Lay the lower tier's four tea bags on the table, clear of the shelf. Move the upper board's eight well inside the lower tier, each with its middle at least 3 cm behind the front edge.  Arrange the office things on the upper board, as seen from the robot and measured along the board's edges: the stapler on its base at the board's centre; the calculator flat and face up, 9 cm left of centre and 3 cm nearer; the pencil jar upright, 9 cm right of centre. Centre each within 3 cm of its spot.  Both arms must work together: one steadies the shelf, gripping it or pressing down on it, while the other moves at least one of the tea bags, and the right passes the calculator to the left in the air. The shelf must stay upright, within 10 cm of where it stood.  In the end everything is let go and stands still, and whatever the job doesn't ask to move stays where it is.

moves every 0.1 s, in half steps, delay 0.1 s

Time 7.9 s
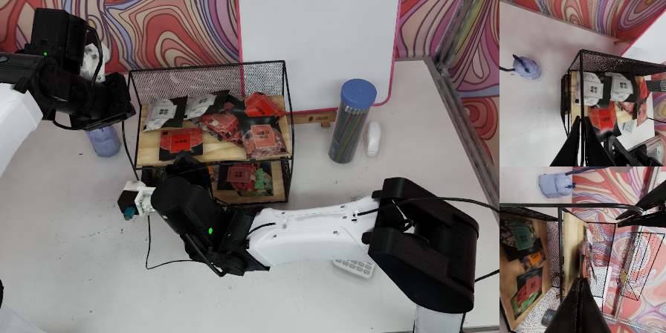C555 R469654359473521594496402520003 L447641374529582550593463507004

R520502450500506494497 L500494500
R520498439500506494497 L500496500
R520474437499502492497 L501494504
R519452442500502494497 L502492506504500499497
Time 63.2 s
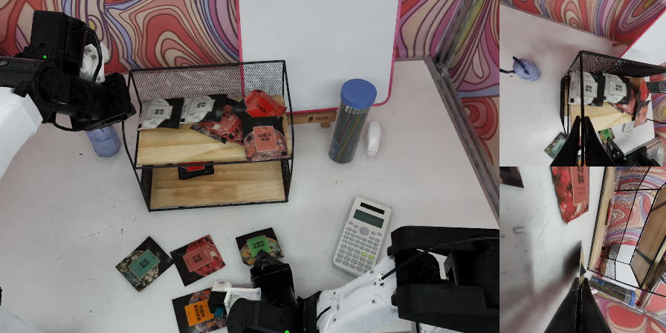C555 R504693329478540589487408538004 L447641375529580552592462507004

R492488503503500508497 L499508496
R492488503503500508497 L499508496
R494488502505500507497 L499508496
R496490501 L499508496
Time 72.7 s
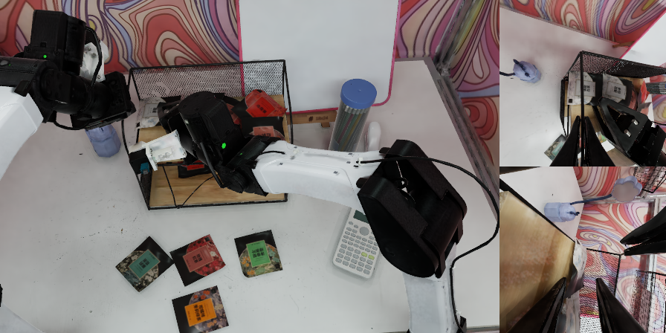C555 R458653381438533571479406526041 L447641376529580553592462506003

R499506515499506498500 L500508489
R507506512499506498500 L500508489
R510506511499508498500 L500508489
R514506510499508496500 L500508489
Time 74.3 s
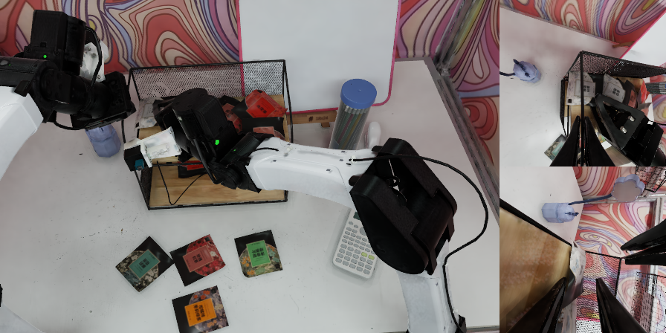C555 R457653382439534572479406526041 L447641376529580553592462506003

L501506491
L501506491
L501506491
L501506491
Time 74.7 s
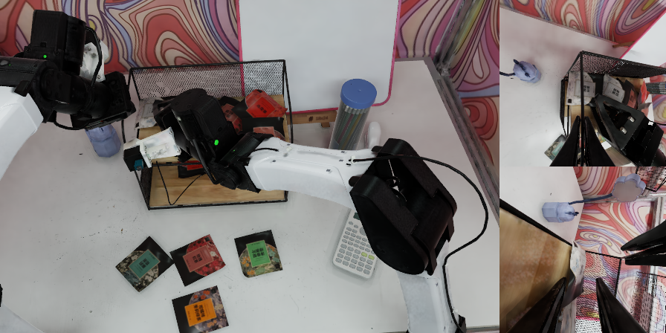C555 R457653382440534572478406526041 L447641376529580553593463506003

L501506491
R498500501500500500460 L501506491
R498500501500500500460 L501506491
R498500501500500500480 L501506491
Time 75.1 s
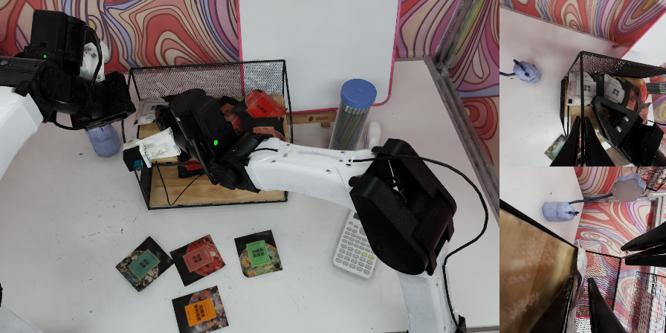C555 R457653382440534573479406526012 L447641376529580553593463506003

R500508500 L501506491
R500508500 L501506491
R500508500 L501506491
R501510497497500497497 L501506491
R505512496496500495497 L501506491
R512498487496502495497 L501506491
R520486478496502495497 L501506491
R524472468497500497497 L501506491
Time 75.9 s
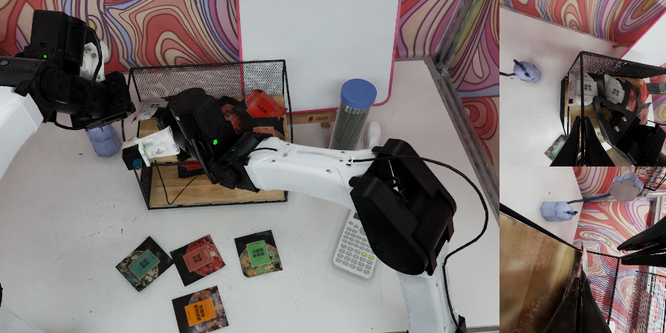C555 R457652382441534573479406526004 L447641376529580553593463506003

R527460458498498501497 L501506491
R520464461499494503497 L501506491
R504466464499490504497 L501506491
R490470467500486506497 L501506491
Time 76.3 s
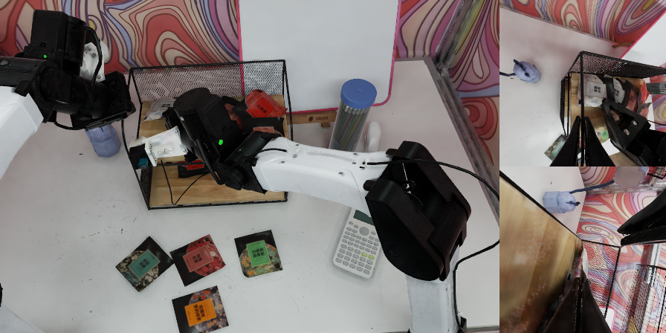C555 R462651381446536576477407528004 L447641376529580553593463506003

R486474469500486506497 L501506491
R484470468501484508497 L501506491
R484470468501484508497 L501506491
R485470471501486508497 L501506491
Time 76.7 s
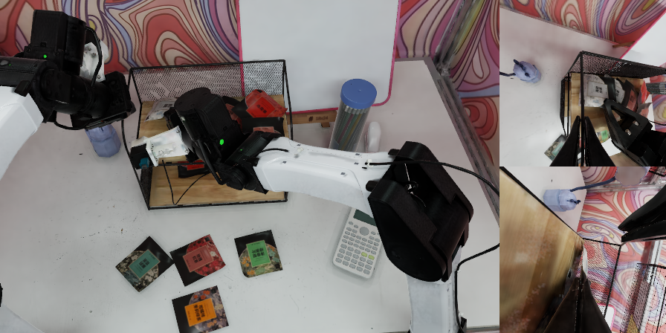C555 R463651380447537576477407528004 L447641376529580553593463506003

R486474480501488508497 L501506491
R486484484502490506497 L501506491
R488498490501492502497 L501506491
R492504495 L501506491
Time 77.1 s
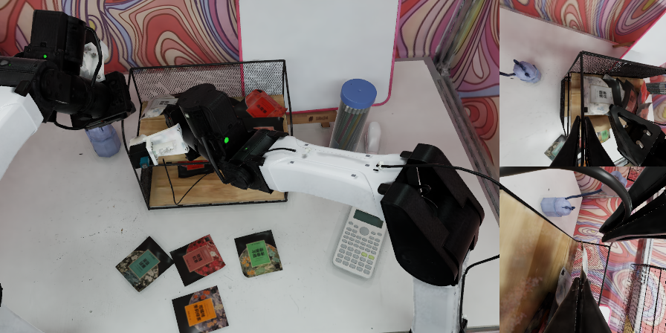C555 R462647378442534574479406527004 L447641376529580553593463506003

R497502499 L501506491
L501506491
L501506491
L501506491
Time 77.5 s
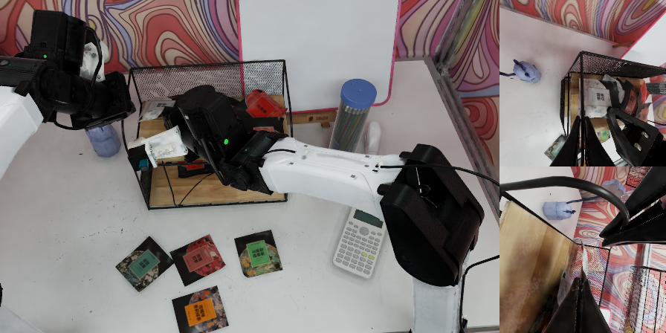C555 R461647377441534573479406527004 L447641376529580553593463506003

L501506491
L501506491
L501506491
R508488493497506499497 L501506491
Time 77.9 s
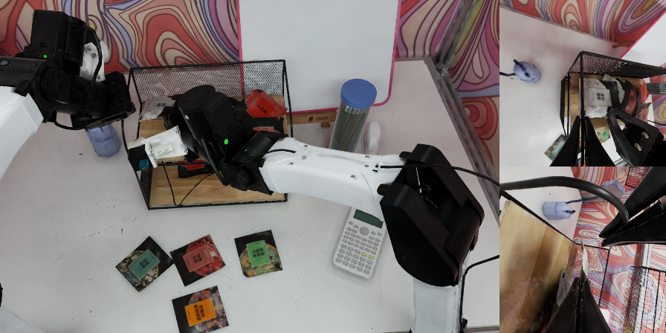C555 R461647378441534573478406526004 L447641376529580553593463506003

R515470484497510499497 L501506491
R521460454499514504497 L501506491
R528448430505516513497 L501506491
R539462392505518515497 L501506491
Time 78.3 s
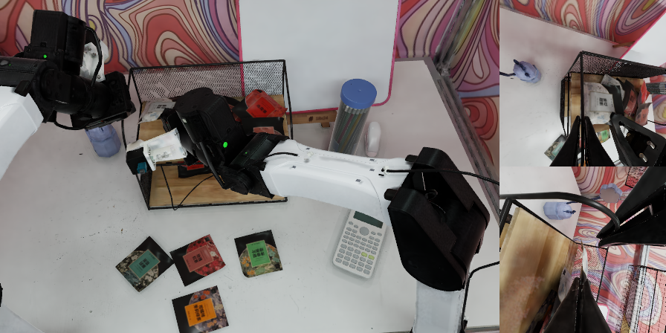C555 R462644371442533575479406526004 L447641376529580553593463506003

R548482370505520513497 L501506491
R550492363504522511497 L501506491
R550492364504522511497 L501506491
R548496393505524515497 L501506491
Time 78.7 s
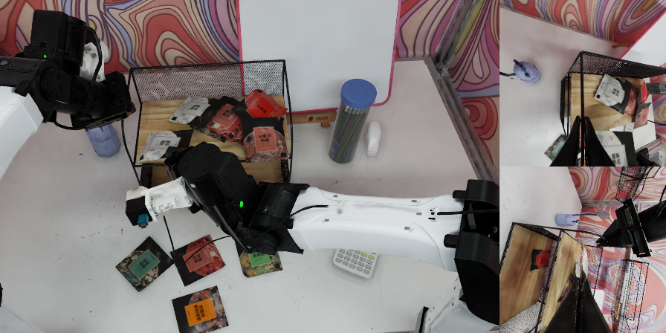C555 R467643345443530576481405524004 L447641376529580553593463506003

R546504415504524516497 L501506491
R544540456503524514497 L501506491
R543570482504524511497 L501506491
R548604502504524511497 L501506491
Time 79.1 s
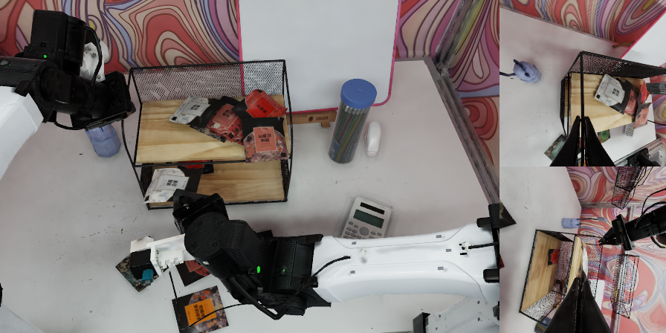C555 R473649332446526580486404522004 L447641376529580553593463506003

R550622507505524513497 L501506491
R534624507503516509497 L501506491
R521616505504506505497 L501506491
R493572528503502509497 L501506491
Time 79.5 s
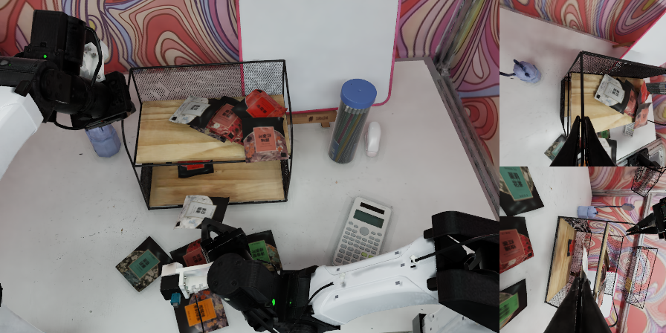C555 R481672332452527584483404522004 L447641376529580553593463506003

R472542551505502513497 L501506491
R453516581506500511497 L501506491
R443504600505500509497 L501506491
R435502609504498505497 L501506491
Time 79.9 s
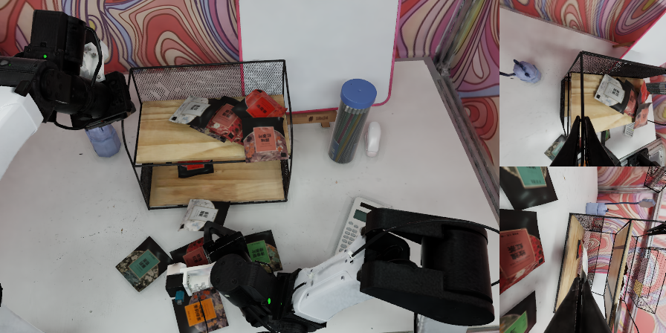C555 R478680342454525585485403521004 L447641376529580553593463506003

R437512606502496499497 L501506491
R440526603499494496497 L501506491
R443534602495496493497 L501506491
R453546587489496493497 L501506491
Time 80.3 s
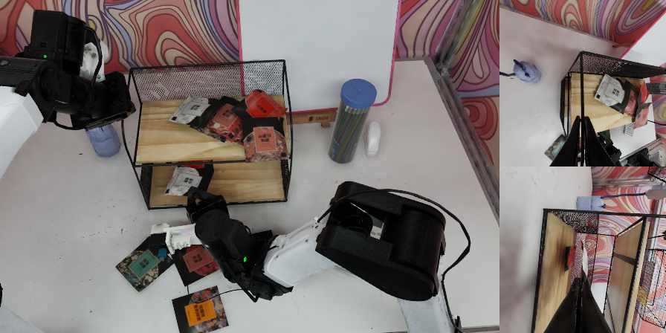C555 R469679360453522586488403519004 L447641376529580553593463506003

R462556571481498494497 L501506491
R480560545479500489497 L501506491
R492560531478502487497 L501506491
R499552515483502489497 L501506491
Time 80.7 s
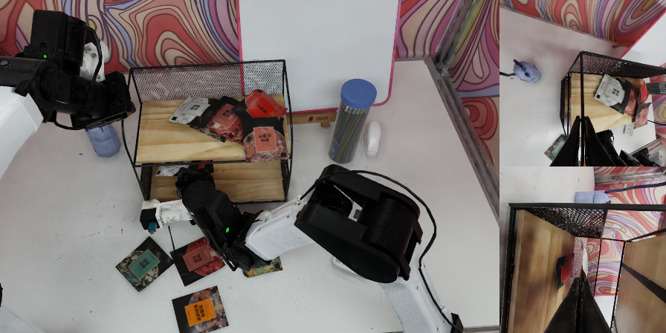C555 R464682369454528584487404524004 L447641376529580553593463506003

R502544510488502491497 L501506491
R503540508491502493497 L501506491
R501534508492504495497 L501506491
R502530510492504496497 L501506491
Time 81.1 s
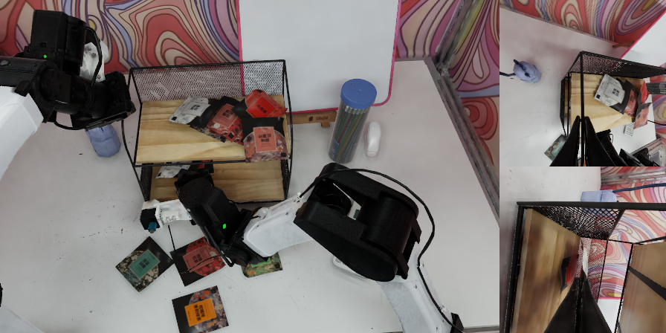C555 R464684369454531583484405527004 L447641376529580553593463506003

R502528510492504496497 L501506491
R503524508495504498497 L501506491
R504518505 L501506491
R501506504 L501506491
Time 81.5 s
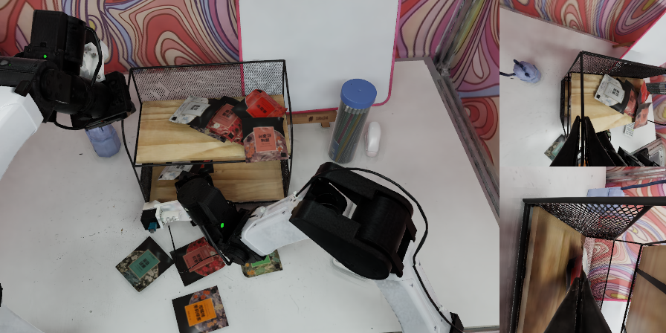C555 R464688370456534583483406530004 L447641376529580553593463506003

L501506491
R499494503 L501506491
L501506491
L501506491
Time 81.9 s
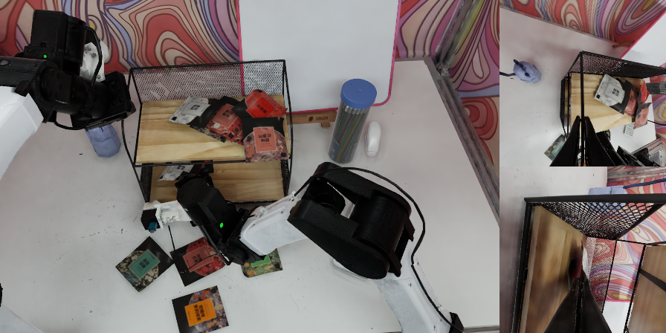C555 R464688370456534583484406530004 L447641376529580553593463506003

L501506491
R518488480499504498529 L501506491
R535478462497508499529 L501506491
R552466426499512496520 L501506491
R558444398502516499500 L501506491
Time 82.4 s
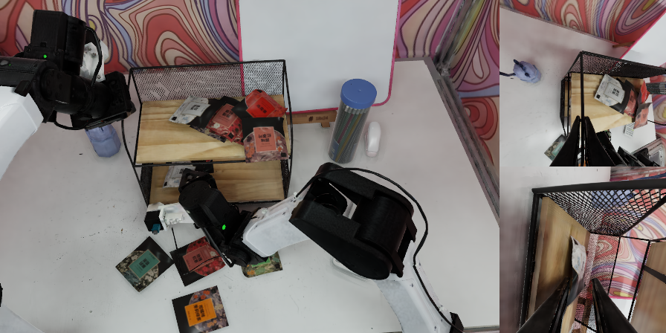C555 R469690367460537584482407532031 L447641376529580553593463506003

R541408396508522504500 L501506491
R533392409513530506500 L501506491
R538376446514542503500 L501506491
R548368469515552499500 L501506491
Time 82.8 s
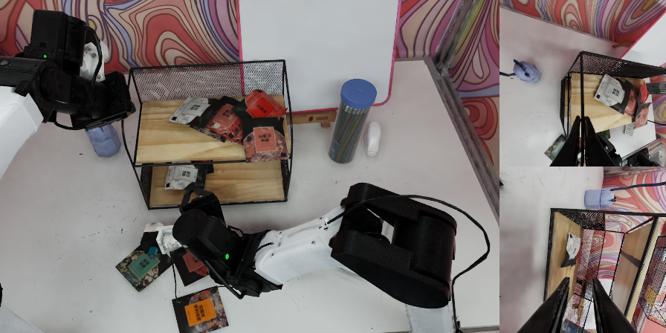C555 R471676351466532588486405529031 L447641376529580553593463506003

R546352487516556498500 L501506491
R549346488518558496500 L501506491
R549366499516550492500 L501506491
R546390509513542489500 L501506491
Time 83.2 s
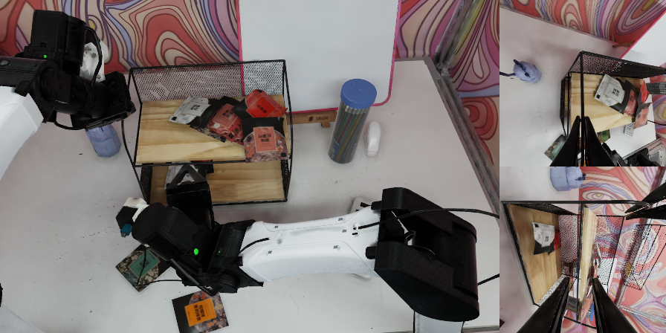C555 R471651351488524596498403524031 L447641376529580553593463506003

R536444540507524489500 L501506491
R516488562502508493500 L501506491
R515528582499502492500 L501506491
R509540588499498492500 L501506491
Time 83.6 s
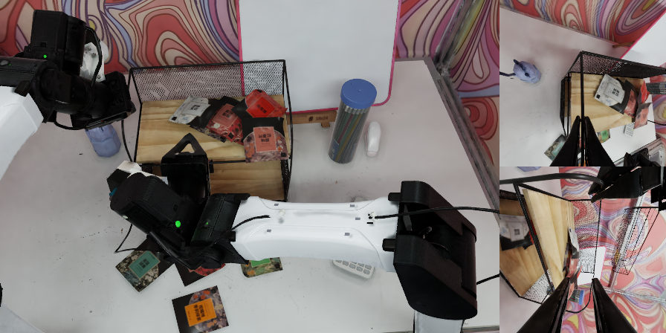C555 R475643360499521598502402521031 L447641376529580553593463506003

R507542566499498492500 L501506491
R503538544500498494500 L501506491
R498524518 L501506491
R497516503 L501506491
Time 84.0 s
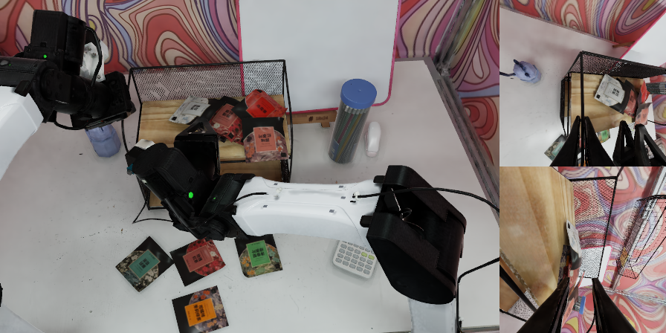C555 R478648370502521598500402521031 L447641376529580553593463506003

R496510495 L501506491
R498512494 L501506491
R498512494498496494500 L501506491
R498512494498496494500 L501506491
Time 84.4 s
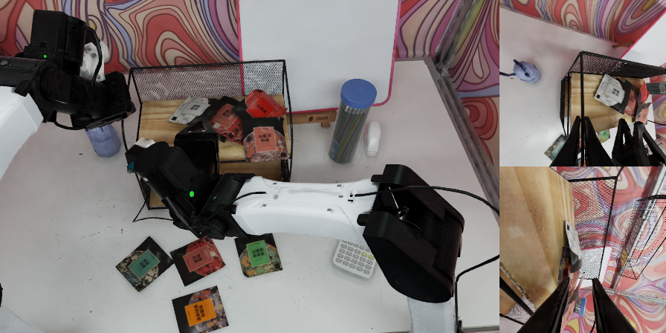C555 R477648370501521598501402521031 L447641376529580553593463506003

R499510496 L501506491
R499506496 L501506491
R499502496 L501506491
L501506491
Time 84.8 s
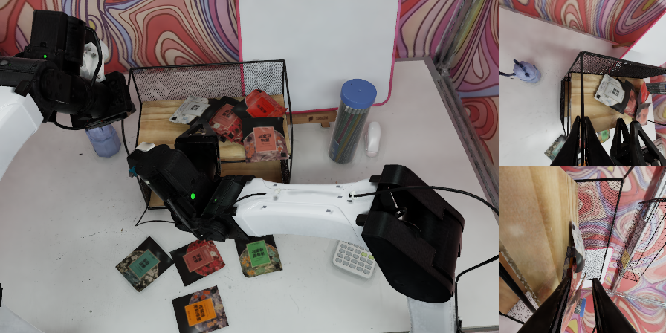C555 R478650370501522598498402522031 L447641376529580553593463506003

L501506491
L501506491
L501506491
R495500508501498502512 L501506491
R490500521501496502512 L501506491
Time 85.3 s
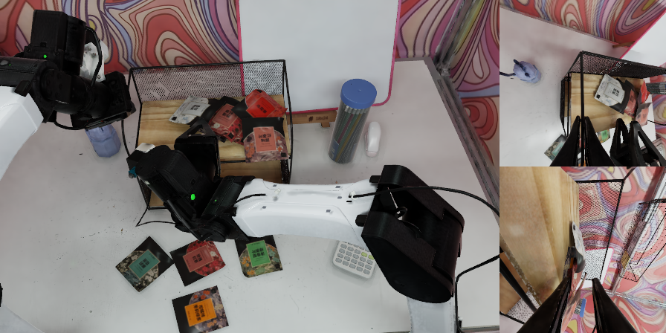C555 R477650370500522598498402522036 L447641376529580553593463506003

R491502527501496502507 L501506491
R492506531 L501506491
R496506536 L501506491
R499502537 L501506491
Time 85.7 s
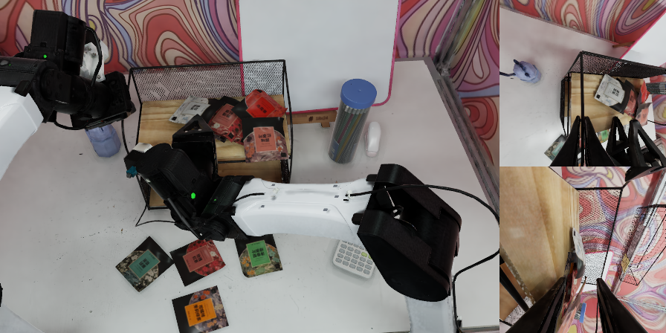C555 R476651372497522598497402522043 L447641376529580553593463506003

R502496533501504502500 L501506491
R505490530503506503500 L501506491
R503486525503506503500 L501506491
R502488518 L501506491
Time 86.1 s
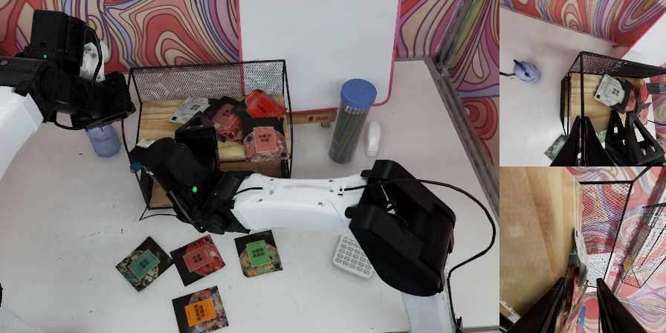C555 R476652375499522597497403522043 L447641376529580553593463506003

R499488515 L501506491
R501488515 L501506491
R501488515 L501506491
R503490514 L501506491
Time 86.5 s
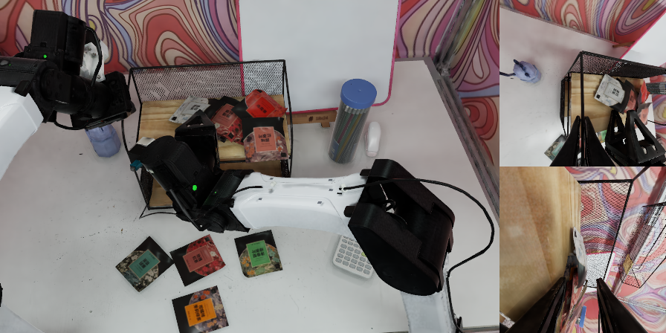C555 R476652375499522598497402522043 L447641376529580553593463506003

R502492512 L501506491
R503496508 L501506491
L501506491
L501506491
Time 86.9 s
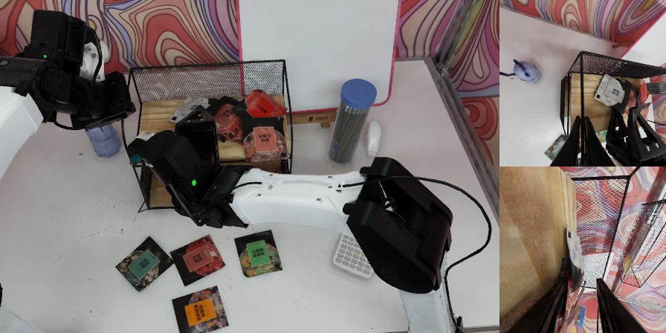C555 R476651377500521598498402521043 L447641376529580553593463506003

L501506491
R505498496500502500460 L501506491
R509496495500504500460 L501506491
R509484478500504500478 L501506491
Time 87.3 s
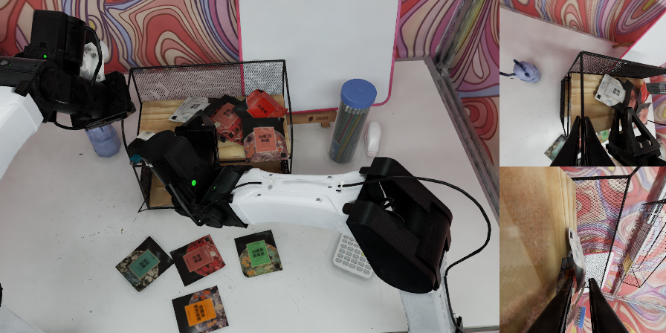C555 R476651377500521598498402521003 L447641376529580553593463506003

R508470463 L501506491
R503462456 L501506491
R495452451501498504500 L501506491
R496450461503498508497 L501506491
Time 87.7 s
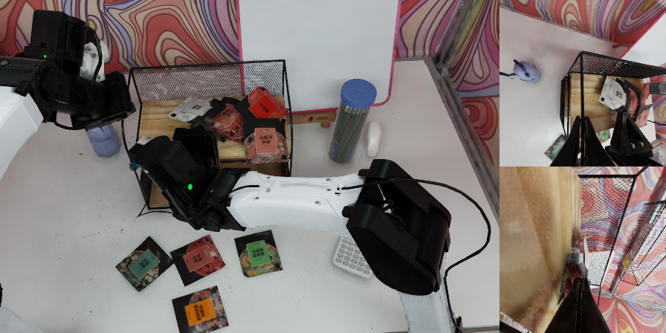C555 R476651373502522597495403522003 L447641376529580553593463506003

R504456475501498508497 L501506491
R510460488502500510497 L501506491
R511466490501502508497 L501506491
R511466490503502508497 L501506491
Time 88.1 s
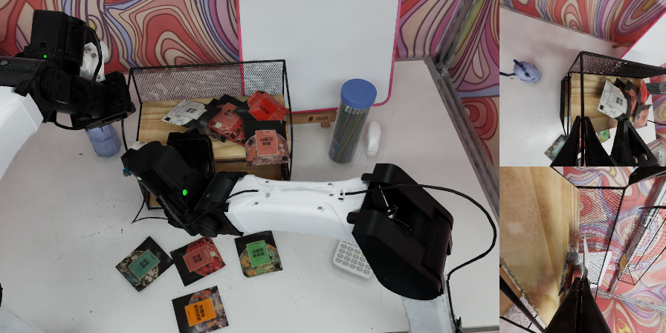C555 R475650371501522597494403522003 L447641376529580553593463506003

R510466492503502509497 L501506491
R508468493503500509497 L501506491
R504478492502500506497 L501506491
R500494494 L501506491
